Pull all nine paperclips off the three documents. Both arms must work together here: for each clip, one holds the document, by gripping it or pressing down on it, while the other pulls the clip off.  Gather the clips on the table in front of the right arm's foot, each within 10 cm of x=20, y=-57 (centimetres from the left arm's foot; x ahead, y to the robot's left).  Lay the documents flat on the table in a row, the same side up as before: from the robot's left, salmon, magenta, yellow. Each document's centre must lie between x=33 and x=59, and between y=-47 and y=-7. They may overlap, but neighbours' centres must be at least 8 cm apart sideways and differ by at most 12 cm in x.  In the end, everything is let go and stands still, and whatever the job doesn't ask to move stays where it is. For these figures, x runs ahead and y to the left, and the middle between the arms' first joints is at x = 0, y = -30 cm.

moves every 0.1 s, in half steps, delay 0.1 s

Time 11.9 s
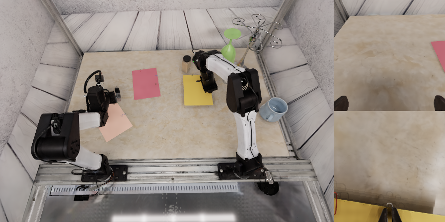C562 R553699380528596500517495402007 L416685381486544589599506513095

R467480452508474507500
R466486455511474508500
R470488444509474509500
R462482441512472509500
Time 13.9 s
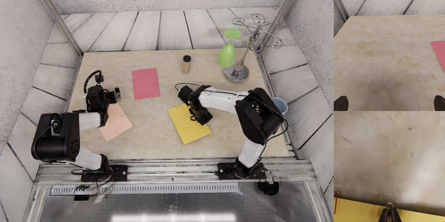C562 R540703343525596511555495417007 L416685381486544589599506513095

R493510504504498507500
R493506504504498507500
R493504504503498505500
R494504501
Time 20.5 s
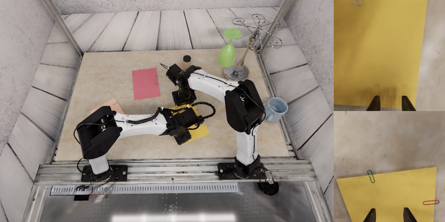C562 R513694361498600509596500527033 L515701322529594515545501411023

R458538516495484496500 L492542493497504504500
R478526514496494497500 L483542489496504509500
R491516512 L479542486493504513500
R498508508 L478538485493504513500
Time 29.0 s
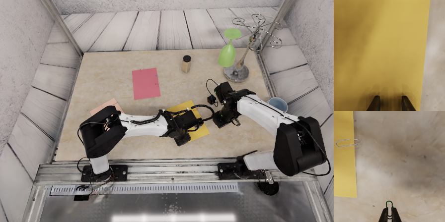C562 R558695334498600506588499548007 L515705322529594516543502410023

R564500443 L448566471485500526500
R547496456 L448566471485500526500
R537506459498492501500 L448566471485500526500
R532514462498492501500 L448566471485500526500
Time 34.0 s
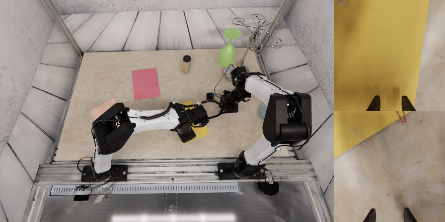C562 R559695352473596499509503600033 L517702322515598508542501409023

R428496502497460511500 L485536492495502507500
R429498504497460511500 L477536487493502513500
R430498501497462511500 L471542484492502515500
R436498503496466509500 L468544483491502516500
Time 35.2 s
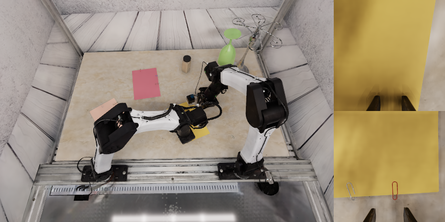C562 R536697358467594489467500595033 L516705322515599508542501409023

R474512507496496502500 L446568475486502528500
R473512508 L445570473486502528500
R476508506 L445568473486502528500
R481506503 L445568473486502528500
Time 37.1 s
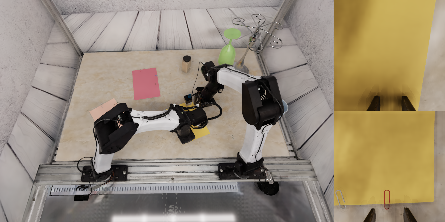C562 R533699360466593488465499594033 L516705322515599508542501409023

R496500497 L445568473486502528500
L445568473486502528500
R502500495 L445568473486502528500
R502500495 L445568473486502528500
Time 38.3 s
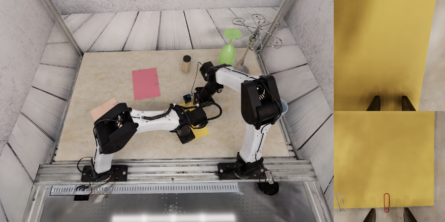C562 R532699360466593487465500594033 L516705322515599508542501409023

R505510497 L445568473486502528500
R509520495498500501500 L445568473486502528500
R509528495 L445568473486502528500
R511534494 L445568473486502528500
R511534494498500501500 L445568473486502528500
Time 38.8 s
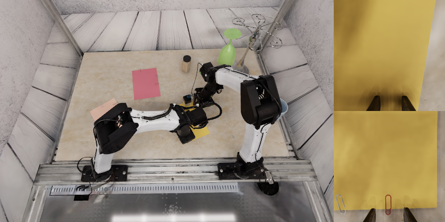C562 R532700359466593486465501594033 L516705322515599508542501409023

R508524498 L445568473486502528500
R508522502 L445568473486502528500
R508522502 L445568473486502528500
R509528500 L445568473486502528500
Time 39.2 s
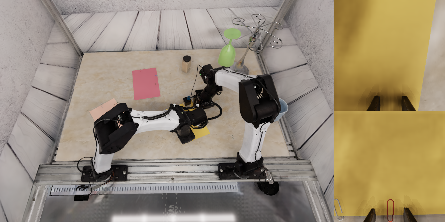C562 R532703359466593485465502594033 L516705322515599508542501409023

R510528497 L445568473486502528500
R510522497 L445568473486502528500
R509516500 L445568473486502528500
R509516500 L445568473486502528500
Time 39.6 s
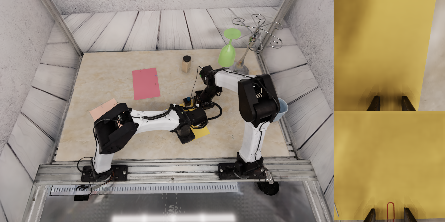C562 R532705358465593485465502594033 L516705322515599508542501409023

R509516500 L445568473486502528500
R509516500 L445568473486502528500
R509516500 L445568473486502528500
R509516500 L445568473486502528500
R509516500 L445568473486502528500
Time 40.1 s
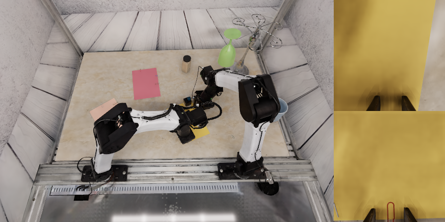C562 R532705358464592485466502594033 L516705322515599508542501409023

R509516500502500495500 L445568473486502528500
R509514500502500495500 L445568473486502528500
R511516499502500495473 L445568473486502528500
R510516497502498495473 L445568473486502528500
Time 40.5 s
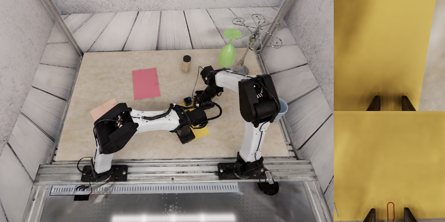C562 R532705359463592485466501594027 L516705322515599508542501409023

R511516494501498493485 L445568473486502528500
R512516498502498492500 L445568473486502528500
R512516498502498492500 L445568473486502528500
R512516498502500492500 L445568473486502528500
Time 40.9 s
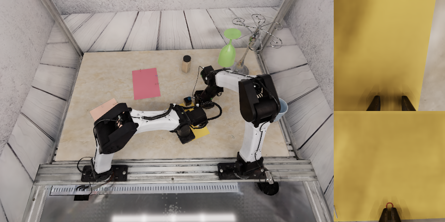C562 R532705359462591485466501594006 L516705322515599508542501409023

R511510499502500492500 L445568473486502528500
R511506499502500492500 L445568473486502528500
R512498501501500490500 L445568473486502528500
R514490501501500490500 L445568473486502528500
R522486506503500489500 L445568473486502528500
R531484511503502489500 L445568473486502528500
R536484512504502486500 L445568473486502528500
R542482514504502486506 L445568473486502528500
R547480516504502486500 L445568473486502528500
R545480517505502488500 L445568473486502528500
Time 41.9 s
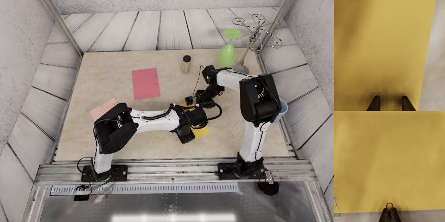C562 R535705360465593486467502594006 L516705322515599508542501409023

R539476518504500491500 L445570473486502528500
R536476517505498493500 L445568473486502528500
R533468514504496495500 L445568473486502528500
R532466508503496496500 L445568473486502528500
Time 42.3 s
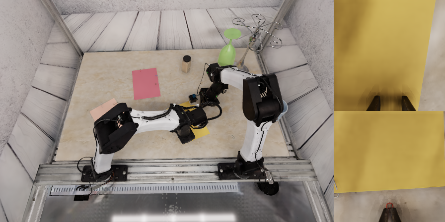C562 R540703362467593487469502595006 L516705322515599508542501409023

R525456500500498500500 L445568473486502528500
R522446495 L445568473486502528500
R526446481499510503500 L445568473486502528500
R531446470502522504500 L445568473486502528500
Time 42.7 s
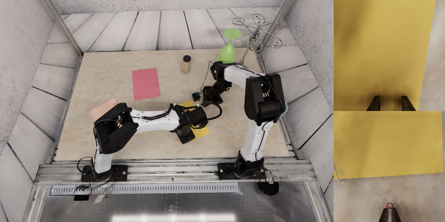C562 R543701362467593486469503595006 L516705322515599508542501409023

R540452456504536503500 L445568473486502528500
R544464447503546501500 L445568473486502528500
R543474454503554501500 L445568473486502528500
R544480460505556502500 L445568473486502528500
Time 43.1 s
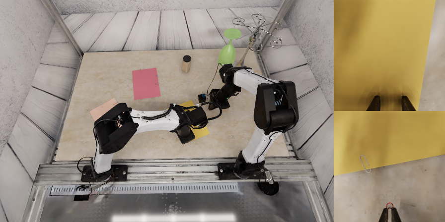C562 R550697354465593490484505599006 L516705322515599508542501409023

R545482465507558501500 L445568473486502528500
R545482465507558501500 L445568473486502528500
R544482467509558500500 L445568473486502528500
R545484466509560500500 L445568473486502528500
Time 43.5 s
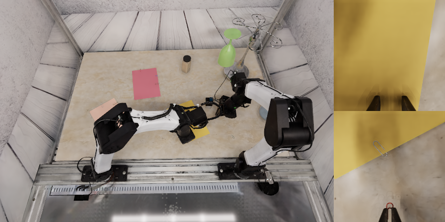C562 R558696345464593500512505599006 L516705322515599508542501409023

R547486465506560499500 L445568473486502528500
R551488464506558499500 L445568473486502528500
R552490465505558497500 L445568473486502528500
R552494461504556495500 L445568473486502528500
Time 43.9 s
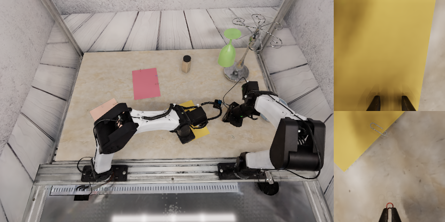C562 R565696337465593511540504591006 L516705322515599508542501409023

R537494476504540495500 L445568473486502528500
R533504480503528494500 L445568473486502528500
R530514484502522495500 L445568473486502528500
R530520479502520495500 L445568473486502528500
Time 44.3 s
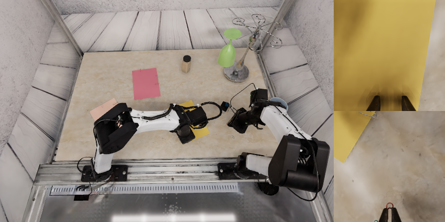C562 R569696332467593518557505582006 L516705322515599508542501409023

R527516488506514494500 L445568473486502528500
R523512497508508493500 L445568473486502528500
R520510503508504493500 L445568473486502528500
R518510504508500493500 L445568473486502528500
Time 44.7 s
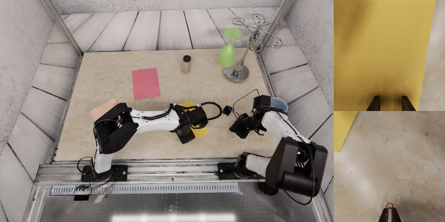C562 R572700328468593518563507577006 L516705322515599508542501409023

R517510502508498493500 L445568473486502528500
R514510501508498493500 L445568473486502528500
R512508501506498494500 L445568473486502528500
R512508501506498494500 L445568473486502528500
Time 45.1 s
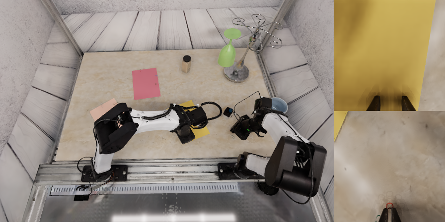C562 R573702327469593519564505577006 L516705322515599508542501409023

R511504503506500494523 L445568473486502528500
R509502504504500495523 L445568473486502528500
R507498505504498495514 L445568473486502528500
R507496505504498495500 L445568473486502528500
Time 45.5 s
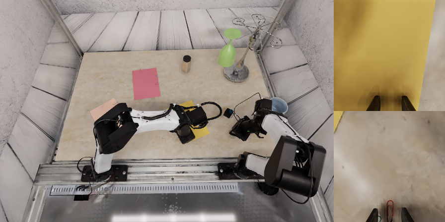C562 R574703327469593519564505577028 L516705322515599508542501409023

R507496505504498495500 L445568473486502528500
R507496505504500495500 L445568473486502528500
R507496505504500495500 L445568473486502528500
R507496505504500495500 L445568473486502528500
R507496505504500495500 L445568473486502528500
R507496505504500495500 L445568473486502528500
R507496505504500495500 L445568473486502528500
R507496505504500495500 L445568473486502528500
R507496505504500495500 L445568473486502528500
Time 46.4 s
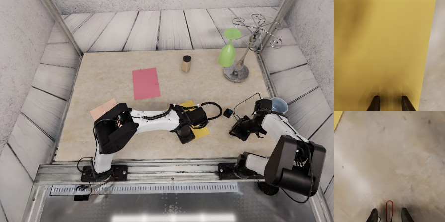C562 R574703327469593520563505577028 L516705322515599508542501409023

R506496503 L445568473486502528500
R504498503 L445568473486502528500
L445568473486502528500
L445568473486502528500
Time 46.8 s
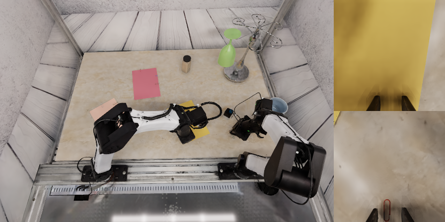C562 R575703328471593521563503577028 L516705322515599508542501409023

R502494499499506498500 L453558476488502525500
R502490499497512499500 L460548481488502520500
R502480499495524498500 L473520487491498512500
R500472500491536500500 L486494491494494506500
R500474500491532500500 L487492493495494503500
R498468501489538501500 L490464494492482498485
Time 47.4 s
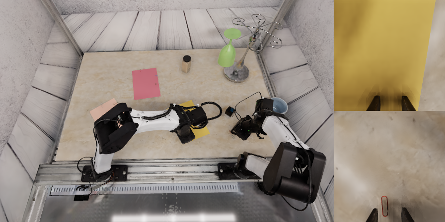C562 R575701328474594523571502571028 L516705322515599508542501409023

R498464501487546500500 L494436497491468491485
R498464501485554501506 L484428509487456489493
R501466502485560501506 L480424527489448483500
R498478501485560501500 L463442549487446484500
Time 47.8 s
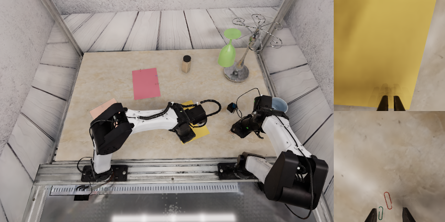C562 R575697328478595523583506555032 L516700322517598507553497415006

R493486504485558501500 L450462563485448485500
R492490507488548499500 L449480553488458491500
R487488514491548500500 L445488550488462491500
R483488518491548500500 L450486550489464488500
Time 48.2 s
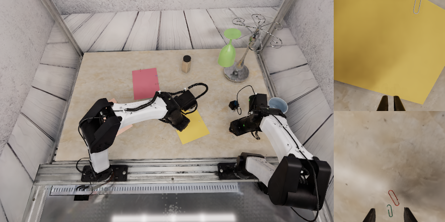C562 R573696327483596520594509534034 L510695333523597508572489432006

R481490519493544499500 L455482551491466487500
R477490521493548499500 L454480561491464487500
R475490525492552498500 L454480561490464485500
R478488528495546498500 L462484548491470487500
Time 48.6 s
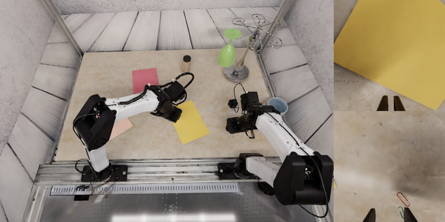C562 R569696328487598517598510516034 L502694342526596509583482447006

R476488531495552498500 L468484538493476488500
R471490531495558498500 L478484526495482491500
R463490533494562497500 L486486512496488493500
R462490534494564497500 L489486506495492496500
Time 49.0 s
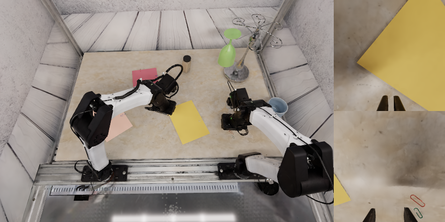C562 R564696330491599513599510495034 L497694349529595510588477458006

R462488534494568497500 L495486498498496496500
R463490533494568497500 L496486497
R463490529492568498500 L495488498
R464492526491568496500 L495486498
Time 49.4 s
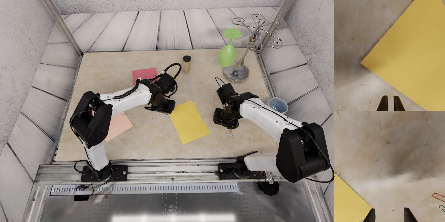C562 R557695334495599510594508468034 L497693350529595509589477460006

R463494524489568497500 L495488498
R464494522488566495500 L495488498
R463496520488566495500 L495488498
R462496518487564493500 L495488498
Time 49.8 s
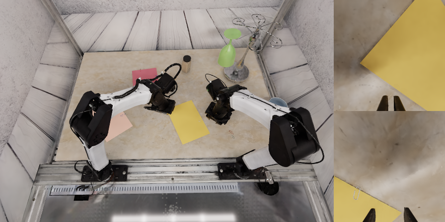C562 R550695338497600505581506441034 L497693350530595509589477460006

R463504515490554494500 L495488498
R467508511493542495500 L495488498
R473512508493530495500 L494490497
R475510509495524496500 L495496496
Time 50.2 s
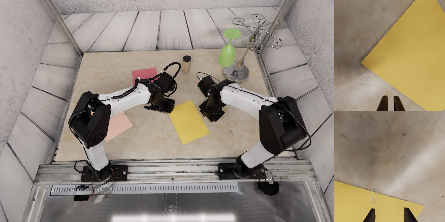C562 R544696341499600501565502424034 L497692350531595510588475460006

R480506509496516497500 L495500496
R483504507498512496500 L494502494
R481506508499508498500 L494502494
R480508509 L494502494
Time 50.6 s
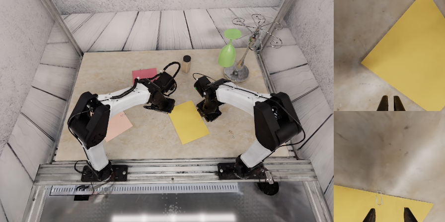C562 R542698342499600499559500419034 L497692350531594510588475460006

R480510509 L494502494
R478508510 L494502494
R481504510 L495502496
R484502509 L495502496
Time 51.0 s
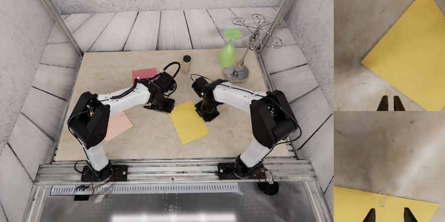C562 R540699342500600498558499419034 L497692350531595510589475461006

R489500508
R491500505
R491500505
R491500505
R491500505
R491500505
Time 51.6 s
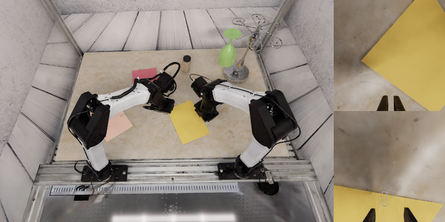C562 R539699343500600499558499418034 L496692350531595509589475461006

R493500504
hold
hold
hold
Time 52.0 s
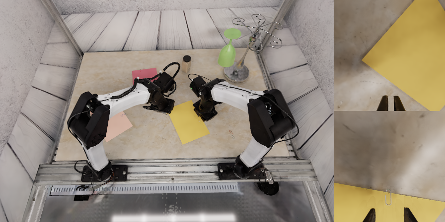C562 R538699343499600499558500418034 L496692350530595509589475461006

hold
R496510497499498498500
R493518495498496496500
R493518495
R495520498
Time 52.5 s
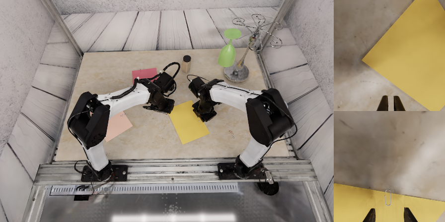C562 R537701343500600498558498419034 L496692350530595509589475461006

R496518502502498499500
R498520501
R501524497
R504526495
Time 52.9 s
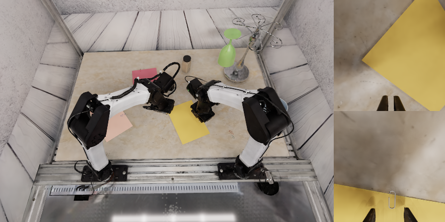C562 R536703343500600498559499419034 L496692350530595509589475461006

R508528493
R508528493
R508522493
R508516493
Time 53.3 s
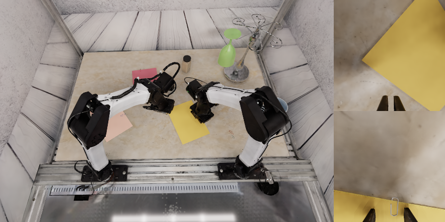C562 R535705343500600498559499420034 L496692350530595509589475461006

R508514493
R508514493
R508512493
R508514493
R508512493
R508512493
R508514493
R508514493
R508512493
R508514493
R508514493
R508514493
R508512493
R508512493
R508512493501498497472
R508512493501498497472
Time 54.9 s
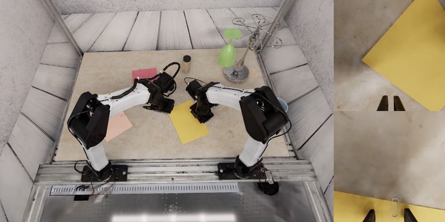C562 R535705343500600498559499420027 L496692350530595509589475461006

R508514493499498498485
R505512497
R505512497
R505512497
R505502497
R505494497
R504468498
R501444502502500499500
R503432510502508499500
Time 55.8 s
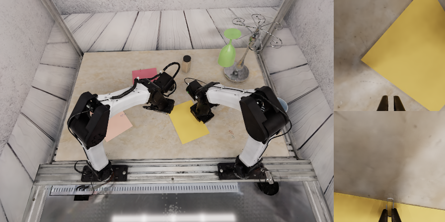C562 R536705343501600497559497420007 L496692350530595509589475461006

R507426517503514501500
R527444533503526501500 L512500505
R546462548502536499500 L524502510
R562478564499540498500 L550504521
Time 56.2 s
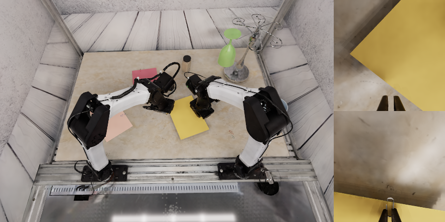C562 R536698347500600499555499416007 L496692350530595509589475461006

R563488571499538498500 L574508533
R553496560496532497500 L578516531
R544502544496524497500 L580526525
R537504539498520496500 L578528526496500505500
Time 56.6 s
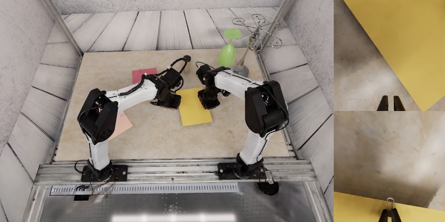C562 R544698358500600499537500407007 L506691355533594511588474461006

R534506534499518498500 L579528528496498505500
R528518526499514498500 L570542524497498506500
R520526521501510497500 L557558517497498506500
R513528516502506499500 L535570506497500506500
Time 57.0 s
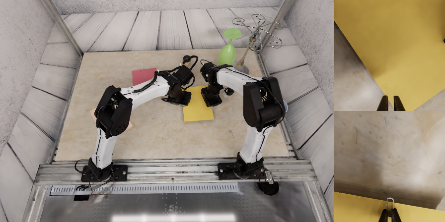C562 R548701362500600498530498405006 L517692360534594510588473461006

R508530511 L520576503497500506500
R509524504 L513566502
R512518501 L512562501
R512508501499504498506 L507566496498500505500
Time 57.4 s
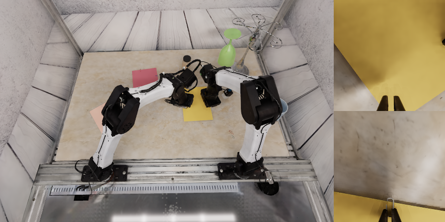C562 R548705364500600499530499404006 L520699360532594509588473462006

R512504501 L502570492498500508500
R512504501 L495574487495500512500
R512504501 L491574482492502515500
R512504501 L493566483491502514500
